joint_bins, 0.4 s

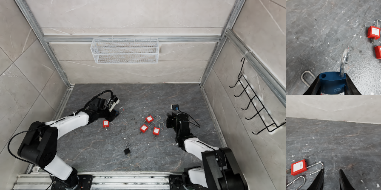R joints 10 74 20 30 0 1, 358 -240 127, 90 17 -40, 17 -98 -2, 23. L joints -21 93 55 -11 15 12, 380 115 109, 50 -46 -74, -63 -77 6, 38. Camera -120 -65 880, 65 0 -76, 0 -100 0

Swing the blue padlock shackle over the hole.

148 104 138 98 125 127 60 118 118 104 170 125 117 0
